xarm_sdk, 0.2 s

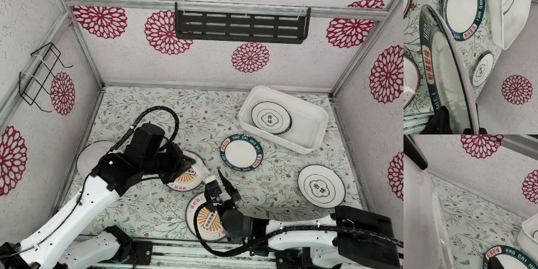R 197 14 196, 93 36 -5, 36 -88 30, 37. L 215 86 252, 37 -71 -61, 44 -44 78, 5. Camera -117 49 900, 56 1 -83, 5 -100 2
right.set_servo_cartesian([197.2, 14.3, 195.9, 100.3, -72.4, 101.3])
right.set_gripper_position(335)
left.set_servo_cartesian([214.9, 85.9, 251.7, 127.8, 8.8, 34.1])
left.set_gripper_position(41)

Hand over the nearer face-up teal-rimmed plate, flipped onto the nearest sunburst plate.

right.set_servo_cartesian([188.7, 2.5, 193.9, 119.2, -76.6, 80.6])
right.set_gripper_position(345)
left.set_servo_cartesian([176.4, 73.3, 244.8, 122.3, 5.6, 26.0])
left.set_gripper_position(0)
